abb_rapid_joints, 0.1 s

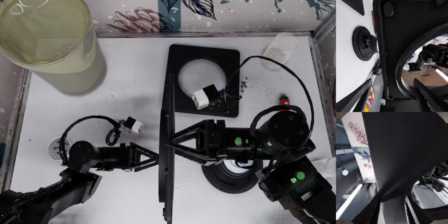R joints 31 73 65 6 -59 89, 231 0 403, 0 100 -1, -1 -1 -100, 48. L joints -20 96 23 73 71 -90, 231 47 178, -3 -100 0, 1 0 100, 86. Camera 147 2 848, 31 1 -95, 0 -100 -1
T_ROB_R: MoveAbsJ [31.1,73.1,65.1,5.7,-58.7,89.2], vmax, fine, tool0;
T_ROB_R: g_MoveTo 48.0;
T_ROB_L: MoveAbsJ [-20.1,95.7,23.0,72.9,71.4,-90.4], vmax, fine, tool0;
T_ROB_L: g_MoveTo 85.5;

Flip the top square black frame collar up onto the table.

T_ROB_R: g_MoveTo 3.3;
T_ROB_L: MoveAbsJ [-24.1,96.7,24.1,71.3,66.0,-89.7], vmax, fine, tool0;
T_ROB_L: g_MoveTo 84.6;
